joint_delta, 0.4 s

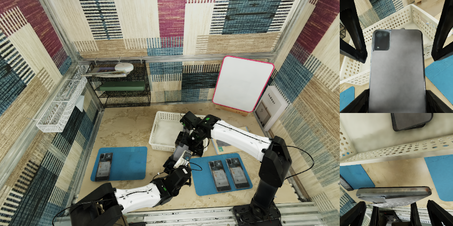R joints 39 103 89 -60 -12 70, 291 -24 154, 6 34 -94, -48 -82 -33, 92. L joints -64 86 35 15 -39 0, 254 14 124, 83 -30 -47, -49 -80 -35, 76. Camera -72 88 879, 65 -7 -76, -14 -99 -2

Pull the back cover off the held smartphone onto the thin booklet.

R500502501506501502501 L501499499508500500483
